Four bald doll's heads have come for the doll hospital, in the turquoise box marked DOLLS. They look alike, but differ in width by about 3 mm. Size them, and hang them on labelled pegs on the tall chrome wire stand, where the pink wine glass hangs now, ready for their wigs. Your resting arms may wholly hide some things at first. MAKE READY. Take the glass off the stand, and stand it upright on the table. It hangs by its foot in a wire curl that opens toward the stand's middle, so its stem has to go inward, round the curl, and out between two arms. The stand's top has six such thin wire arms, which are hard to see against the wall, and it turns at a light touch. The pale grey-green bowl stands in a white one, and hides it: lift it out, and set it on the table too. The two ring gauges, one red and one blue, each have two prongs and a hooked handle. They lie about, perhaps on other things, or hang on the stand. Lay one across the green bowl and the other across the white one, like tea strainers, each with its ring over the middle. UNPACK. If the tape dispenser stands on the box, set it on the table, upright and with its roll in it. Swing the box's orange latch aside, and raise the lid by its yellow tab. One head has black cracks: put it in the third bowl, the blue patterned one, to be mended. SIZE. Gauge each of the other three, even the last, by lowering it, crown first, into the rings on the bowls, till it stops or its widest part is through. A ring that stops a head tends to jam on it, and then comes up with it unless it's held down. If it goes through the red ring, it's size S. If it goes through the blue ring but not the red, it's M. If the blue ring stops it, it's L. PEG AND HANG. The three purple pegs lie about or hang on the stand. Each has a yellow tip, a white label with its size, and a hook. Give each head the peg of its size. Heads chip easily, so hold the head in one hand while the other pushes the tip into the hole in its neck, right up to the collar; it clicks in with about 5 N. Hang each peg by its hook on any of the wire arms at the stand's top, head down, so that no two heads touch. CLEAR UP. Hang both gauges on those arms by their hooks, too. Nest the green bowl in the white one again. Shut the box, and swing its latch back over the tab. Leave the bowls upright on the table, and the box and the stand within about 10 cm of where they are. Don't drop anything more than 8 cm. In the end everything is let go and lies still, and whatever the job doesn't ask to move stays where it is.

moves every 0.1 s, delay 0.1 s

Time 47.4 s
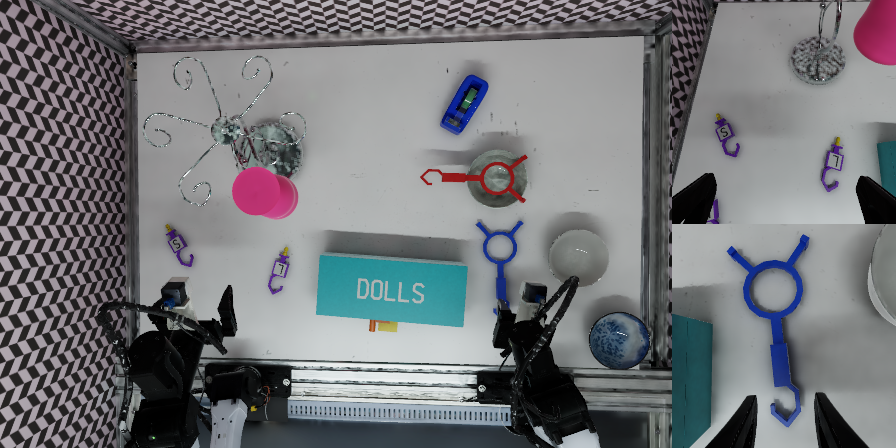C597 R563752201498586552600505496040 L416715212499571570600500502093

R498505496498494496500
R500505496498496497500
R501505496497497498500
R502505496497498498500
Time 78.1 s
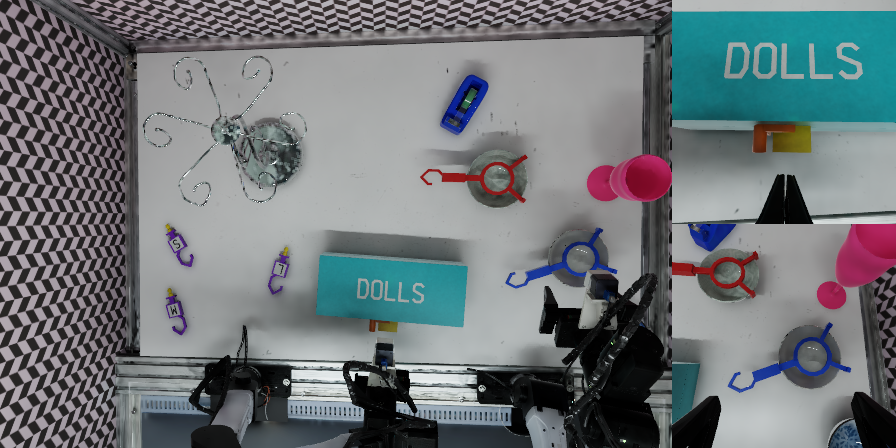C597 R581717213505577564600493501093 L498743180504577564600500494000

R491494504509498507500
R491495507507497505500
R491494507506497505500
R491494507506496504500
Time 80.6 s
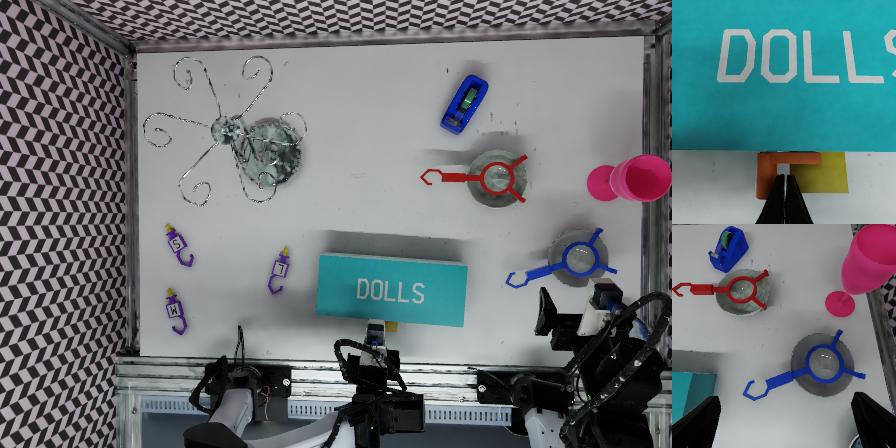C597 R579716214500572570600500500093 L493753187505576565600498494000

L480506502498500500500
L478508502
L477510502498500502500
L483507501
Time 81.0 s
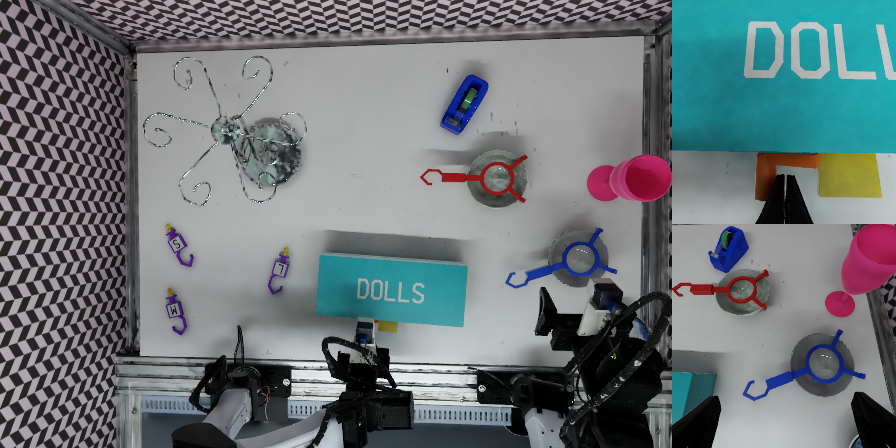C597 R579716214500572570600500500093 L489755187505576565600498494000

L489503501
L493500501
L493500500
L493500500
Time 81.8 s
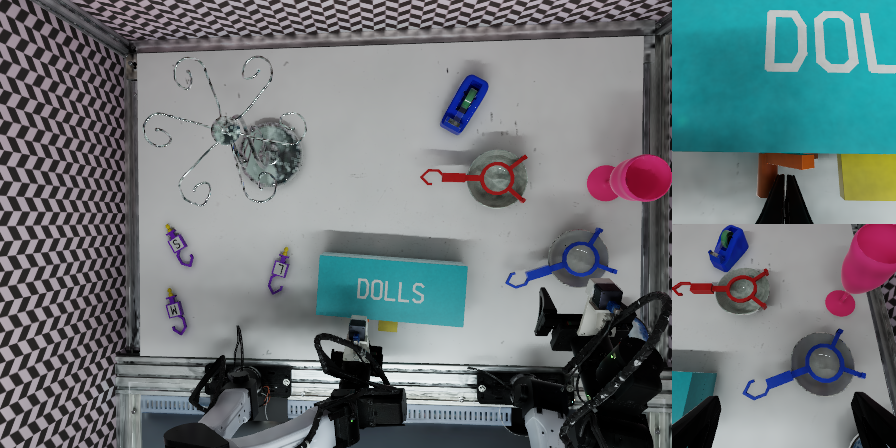C597 R579716214500572570600500500093 L486756187506577564600498494000

L496500500
L496500500
L497500500
L498500500
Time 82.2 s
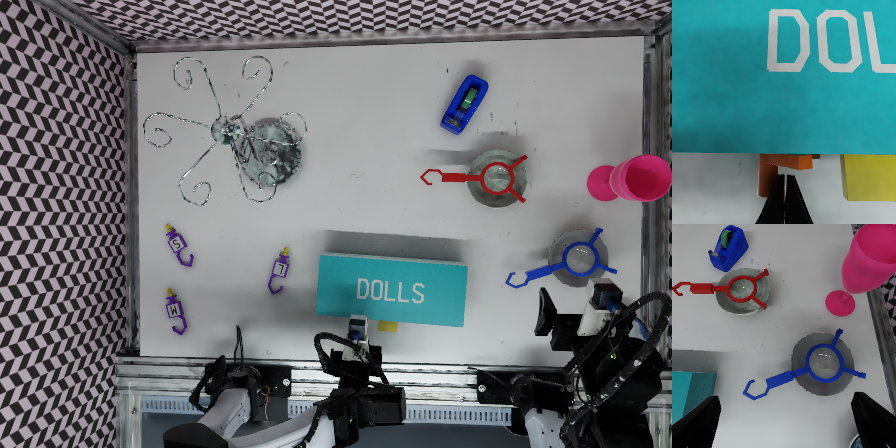C597 R579716214500572570600500500093 L486756187505577563600498494000

hold
hold
hold
L492490495502497502500
L485480490503495504500
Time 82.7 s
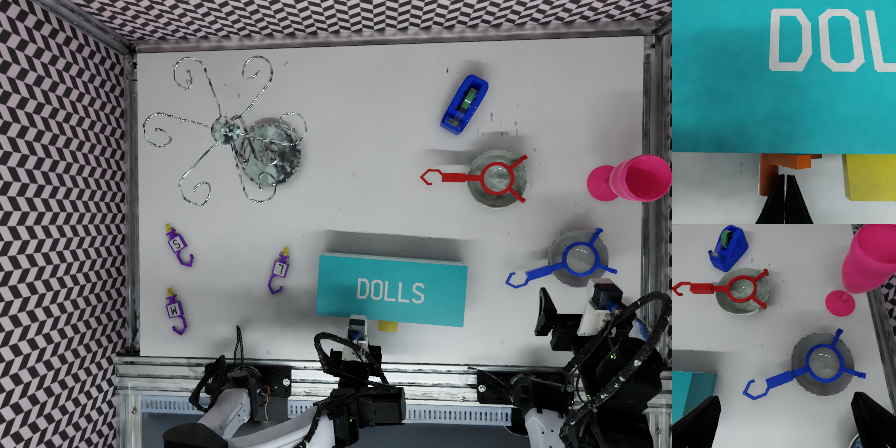C597 R579716214500572570600500500093 L485756187504577563600499494000

L497472484509496500500
L517467480515498494500
L539476478522501488500
L550489478527501487500
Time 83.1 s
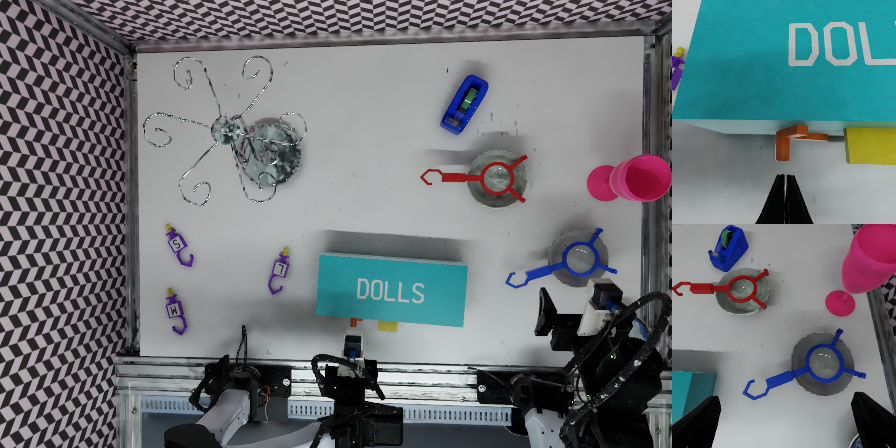C597 R579716214500572570600500500093 L484749181502572569600503494000

L544509484526499489500
L537518491524497490500
L526519496517497492500
L521518497511498495500
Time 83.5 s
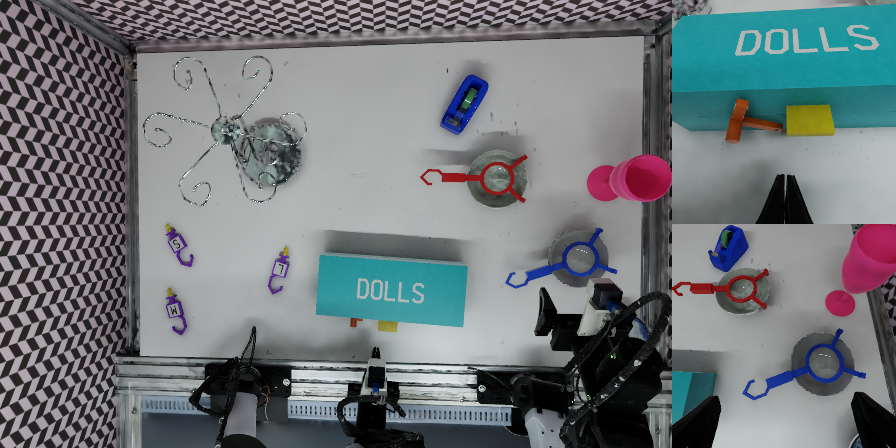C597 R579716214500572570600500500093 L495754176504554584600504493000

L515510497506499495500
L513504496503500495500
L510501496502501495500
L510501496501501496500
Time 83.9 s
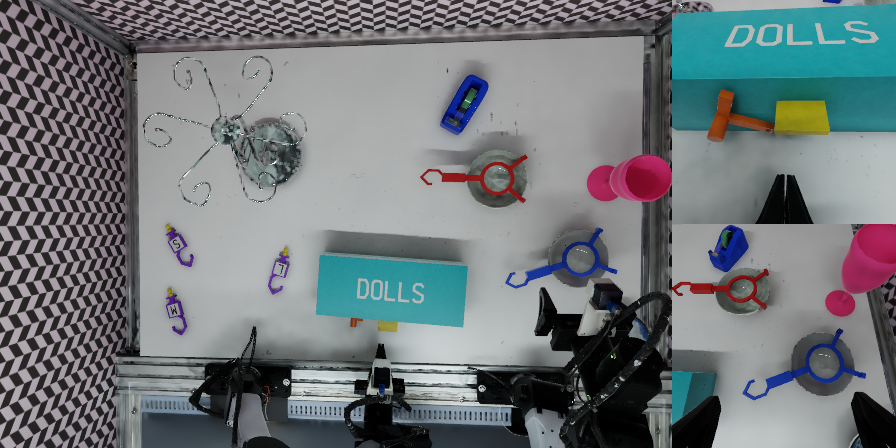C597 R579716214500572570600500500093 L497757177502548588600503495000

L510501495501501496500
L510502495501501496500
L508502496501501497500
L505503498
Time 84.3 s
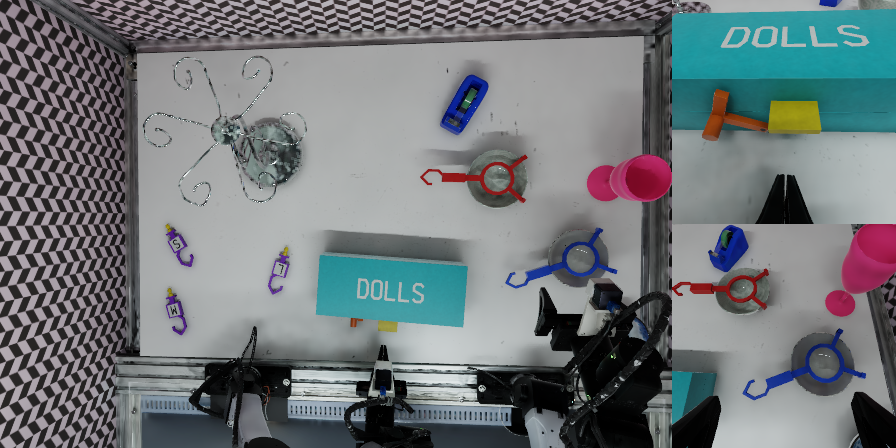C597 R579716214500572570600500500093 L498757176504547588600502495000

L503502499
L503501499
L502500500
hold
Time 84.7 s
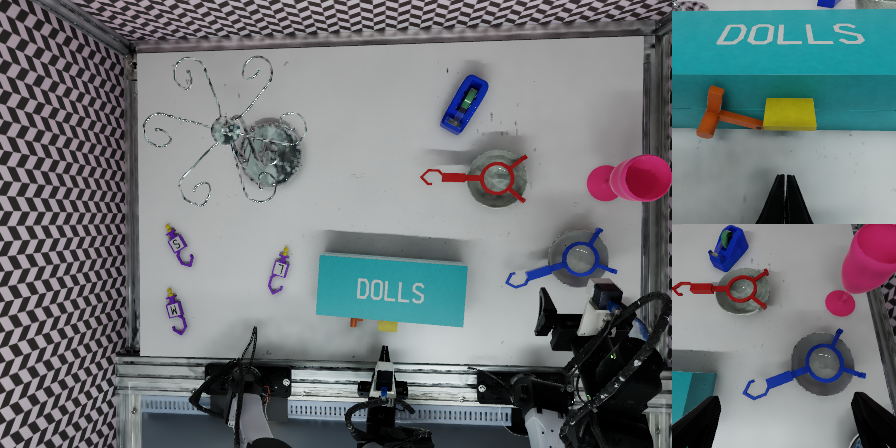C597 R579716214500572570600500500093 L499757176505547588600500495000

hold
hold
hold
L506505509500502500500
L513509517500504498500
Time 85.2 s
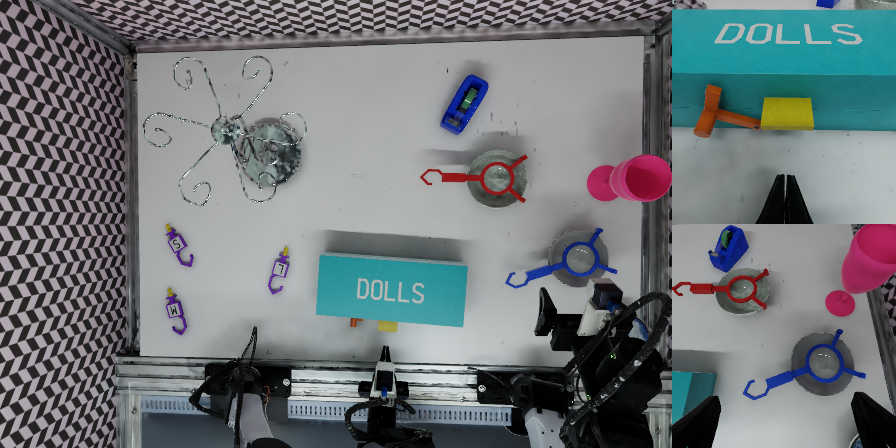C597 R579716214500572570600500500093 L500757176505547588600499494000

L511513524500504499500
L506513529
L502508524500501501500
L500503520500500501500
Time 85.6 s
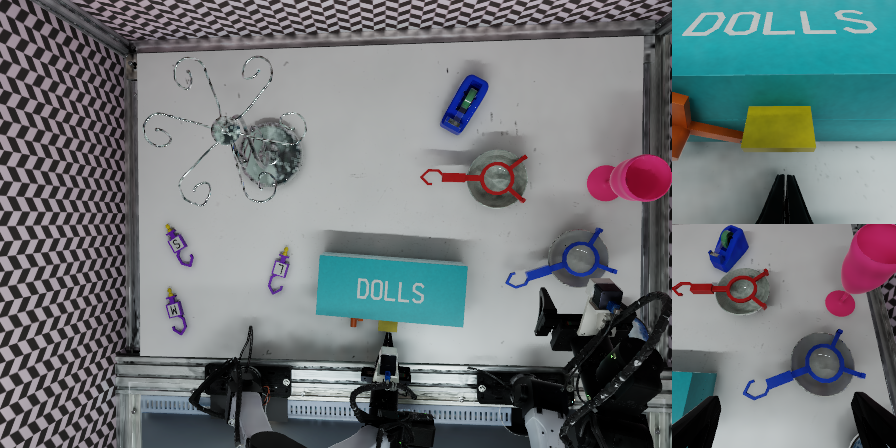C597 R579716214500572570600500500093 L500762183506547588600501493000

L497487513500500502500
L492475509500500504500
L493463507500501503500
L496456508
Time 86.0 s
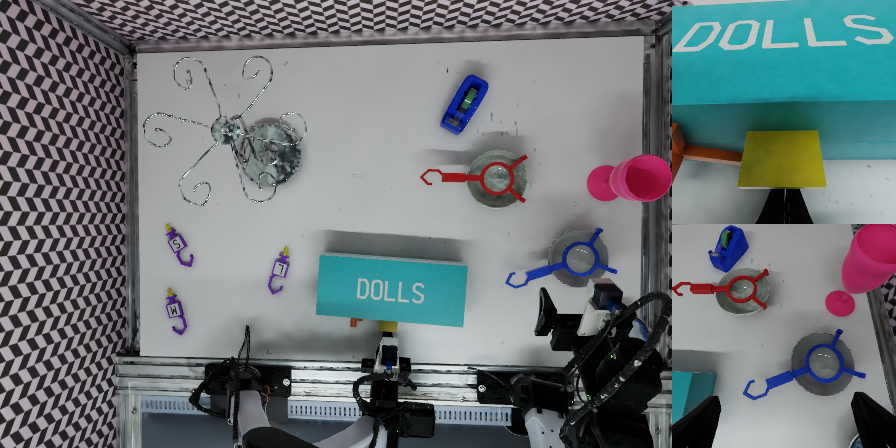C597 R579716214500572570600500500093 L500761186505548588600504493000

L500454512
L503452517501501500500
L505452521
L507452525501501497500
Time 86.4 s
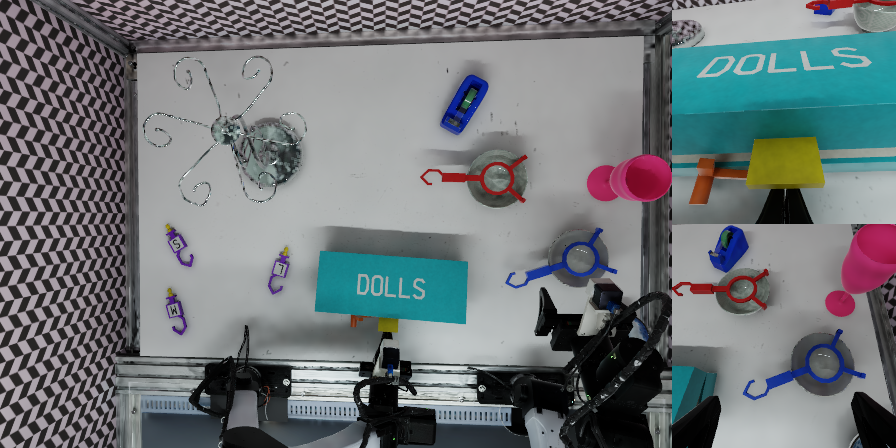C597 R579716214500572570600500500093 L500751188505549587599506491000

L507454529501501496500
L507456531501501496500
L508459532501501495500
L509461533501501495500
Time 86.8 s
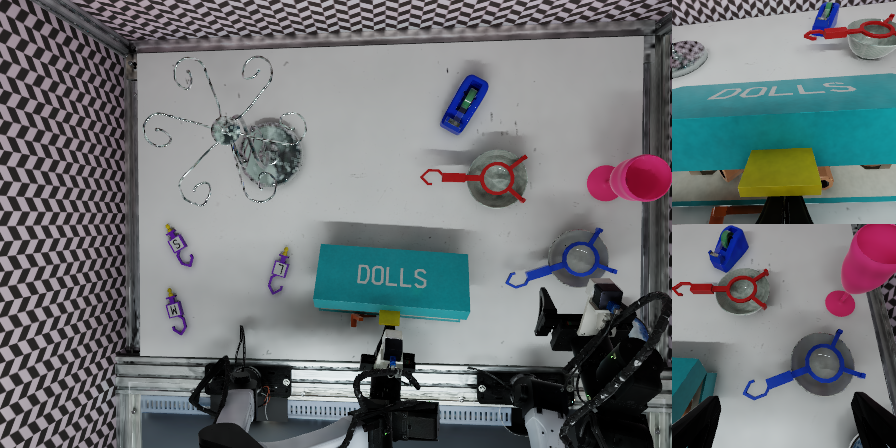C597 R579716214500572570600500500093 L501740196505549587599506491000

L508465533501501495500
L508466533501501494500
L509469531501501494500
L509473531500501493500
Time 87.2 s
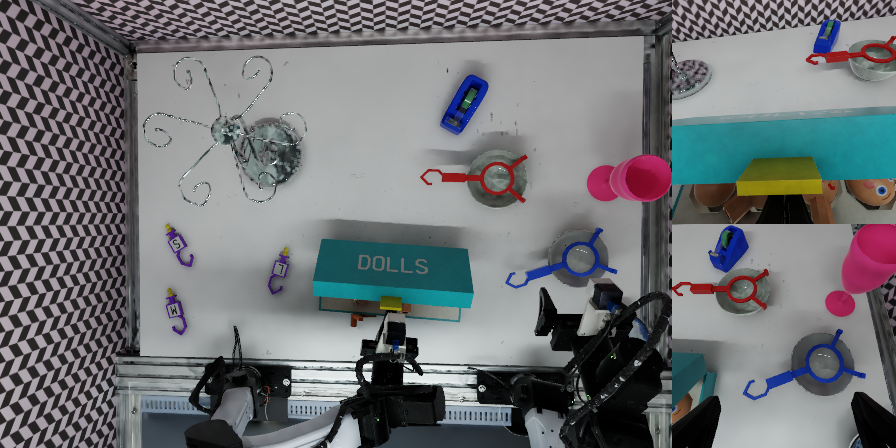C597 R579716214500572570600500500093 L502732205505548587599507491000

L509477530500501493500
L509479530500502492500
L509482530500502492500
L510483530499503492500
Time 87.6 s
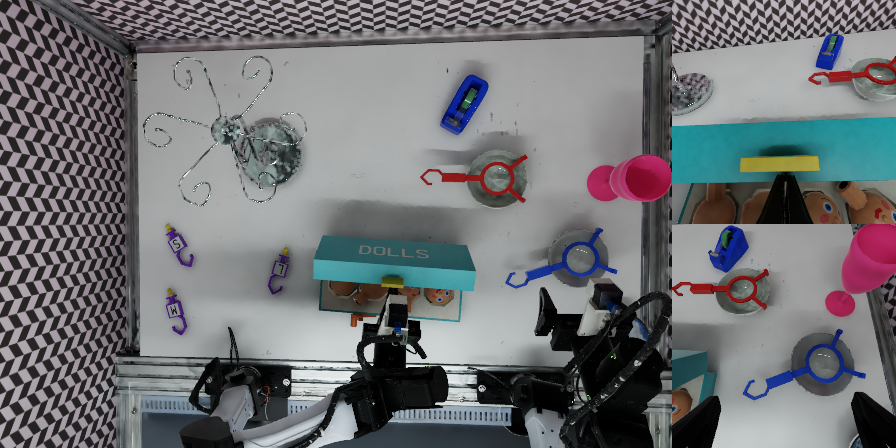C597 R579716214500572570600500500093 L502728214504547588600506492000

L510485530499503493500
L510487530500503493500
L510489530501502493500
L510493530501502494500
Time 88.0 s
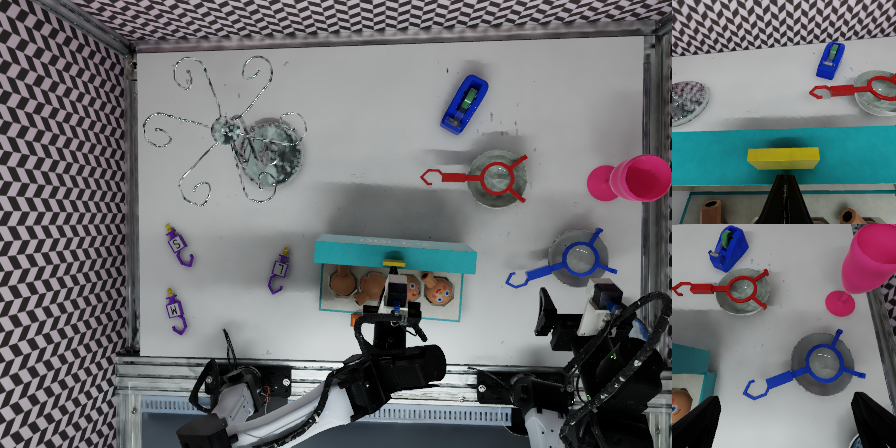C597 R579716214500572570600500500093 L502726222505548588600504492000

L510496528501501494500
L509497526501501495500
L506499523500500495500
L504500521500500496500
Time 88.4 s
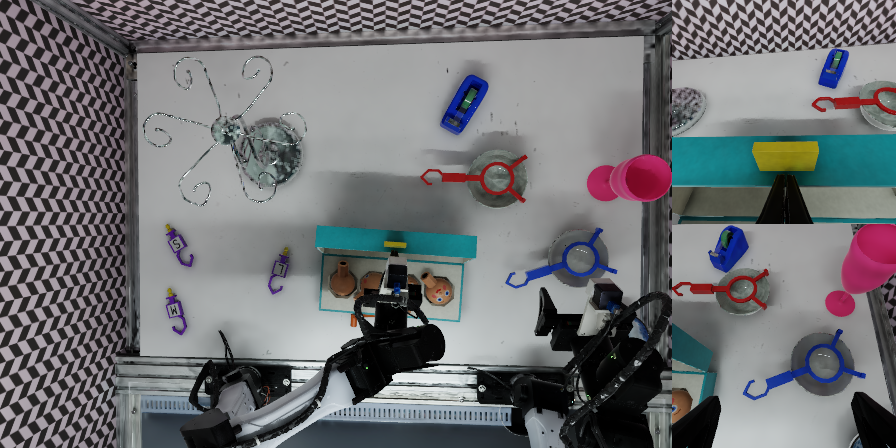C597 R579716214500572570600500500093 L502727229504547588600504493000

L503499515500500496500
L504497510500501496500
L504497508500501496500
L504497508500501496500
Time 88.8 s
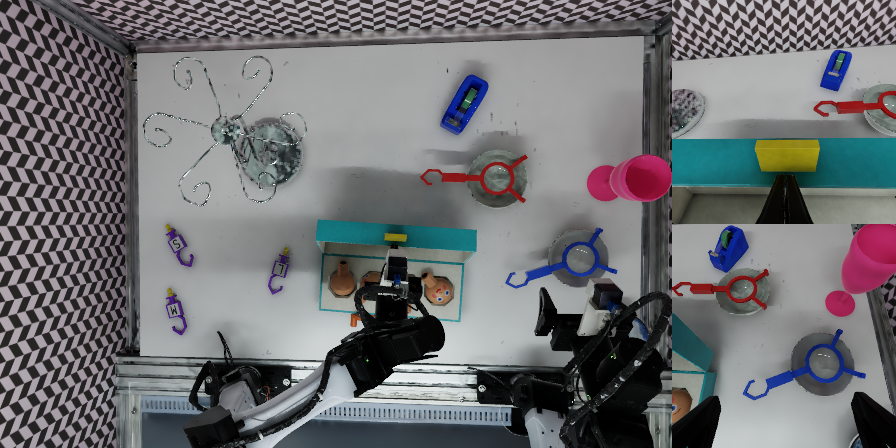C597 R579716214500572570600500500093 L502727231503548588600504494000

L504497508500501495500
L504497508500500495500
L504497507500500496500
L504497505501500496500
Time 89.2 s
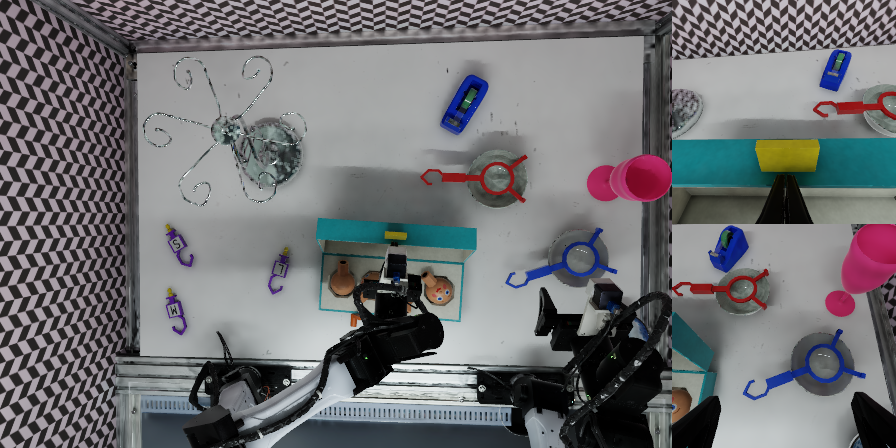C597 R579716214500572570600500500093 L502728233504548587600503494000

L503496503501500497500
L503496501
L503497500
hold
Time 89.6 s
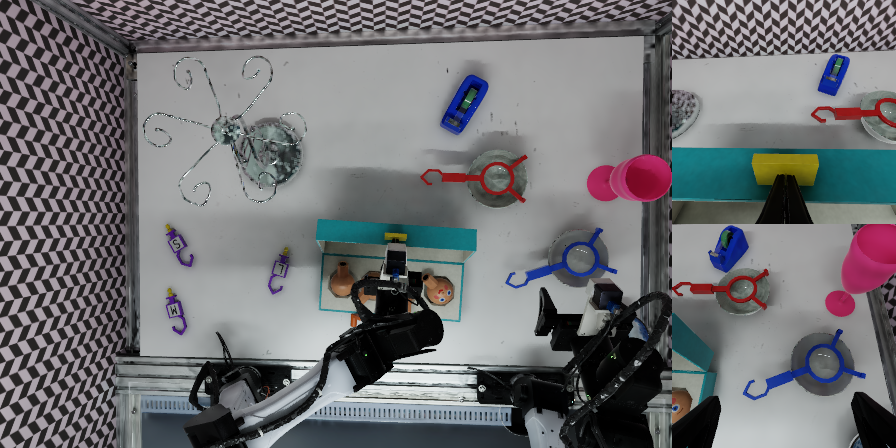C597 R579716214500572570600500500093 L503727234505547588600501494000

hold
hold
hold
hold
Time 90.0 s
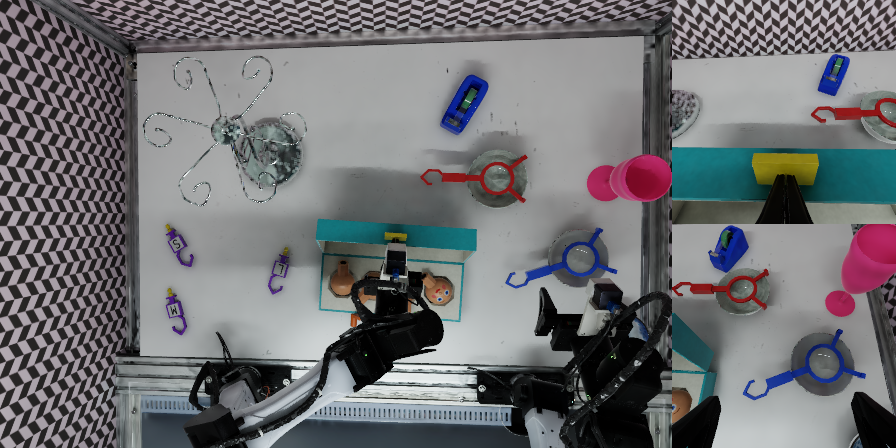C597 R579716214500572570600500500093 L503727234505547588600501494000

hold
hold
hold
L494497487499498501500
L487495476498496502500
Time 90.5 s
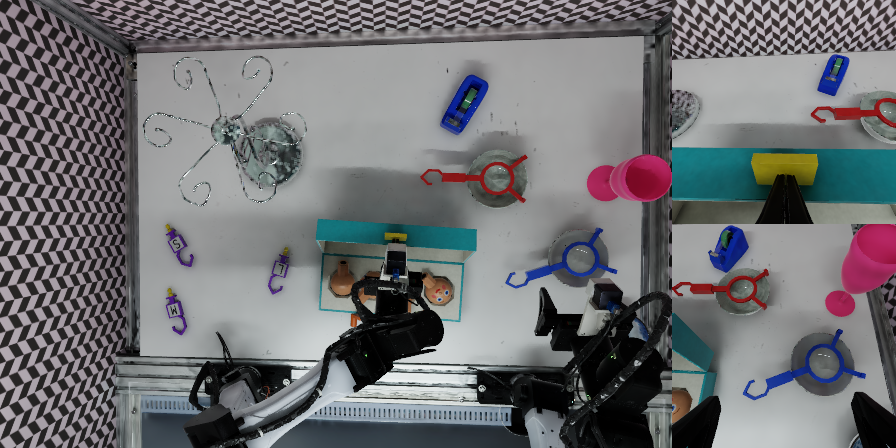C597 R579716214500572570600500500093 L503727234505548588600500494000

L483500460494495502500
L480504448491495502500
L478513436487495502500
L476519430485495502500
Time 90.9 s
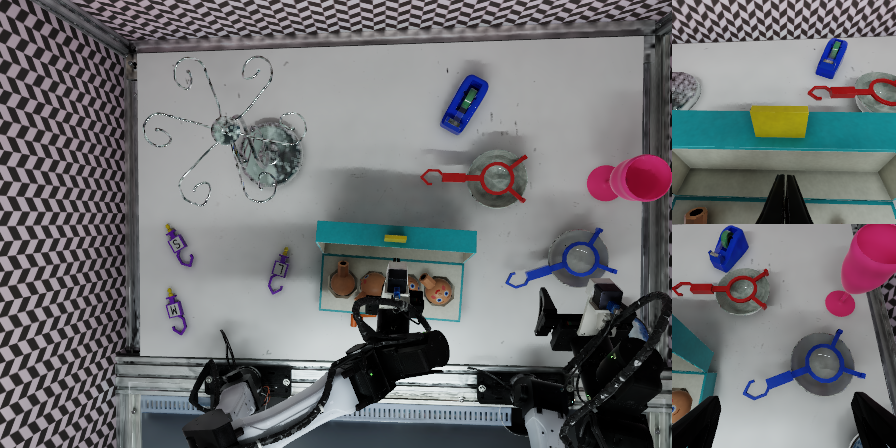C597 R579716214500572570600500500093 L504729222505553585600500494000

L475522429484495502500
L475524431483495503500
L477520441486496503500
L479517450488496503500
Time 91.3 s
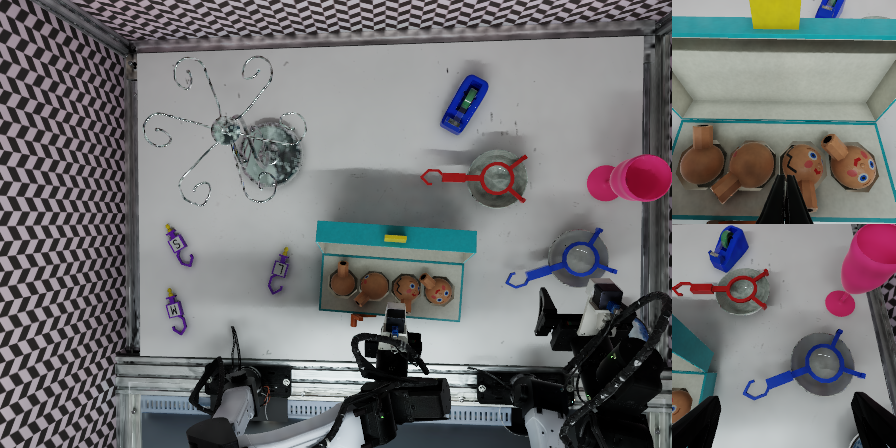C597 R579716214500572570600500500093 L503735200506565576600498494000

L484511464493498504500
L487508475496500505500
L488505487498500505500
L487504494499500506500
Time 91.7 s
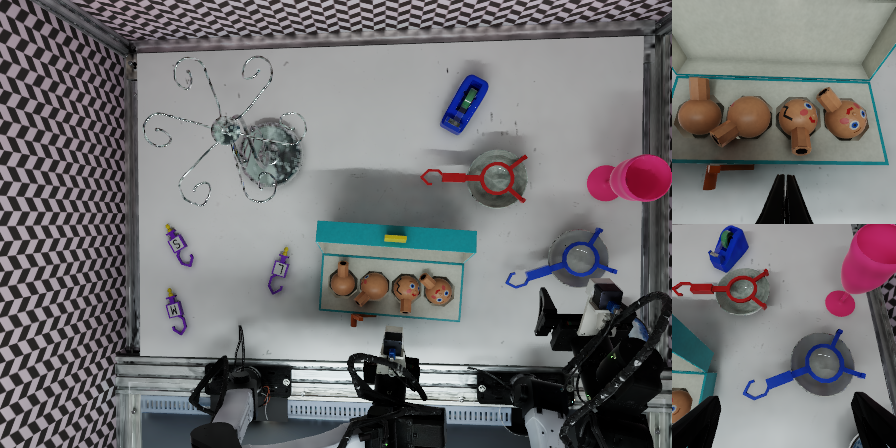C597 R579716214500572570600500500093 L504738189508570571600495494000

L486504498500500506500
L486503498500500507500
L486503498500500507500
L486503499500500507500
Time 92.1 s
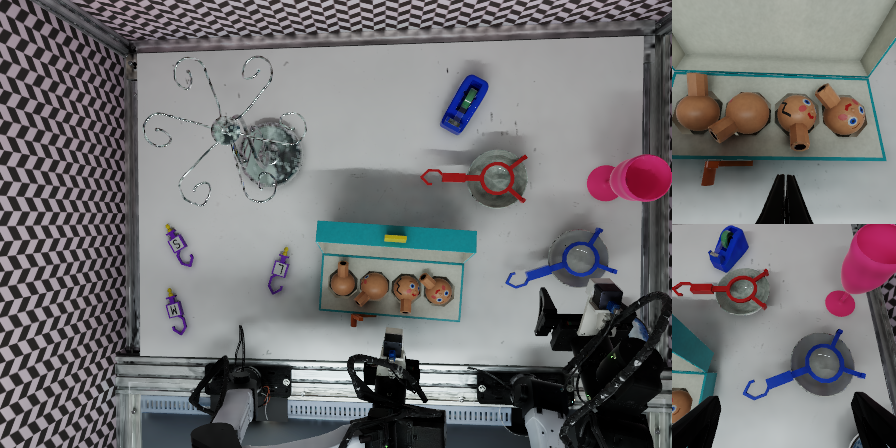C597 R579716214500572570600500500093 L504738188508571570600494494000

L488503499500500506500
L490502499500500504500
L493502499500500503500
L495502499
